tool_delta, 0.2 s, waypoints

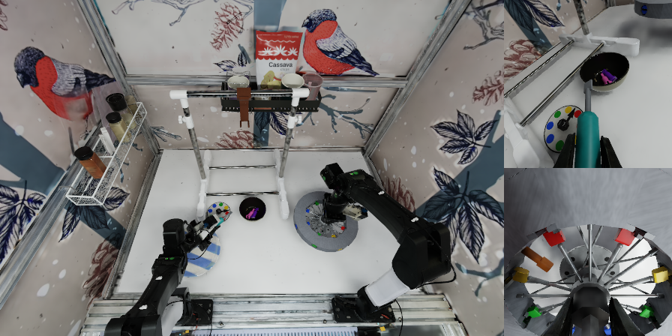R 299 763 386, -1 100 2, -13 1 -99, 32. L -126 779 359, 61 39 69, 64 28 -72, 21. Camera 894, 1 77 63, 100 -1 0

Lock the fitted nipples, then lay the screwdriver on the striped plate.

R500500500500500500468 L463508475491497488479
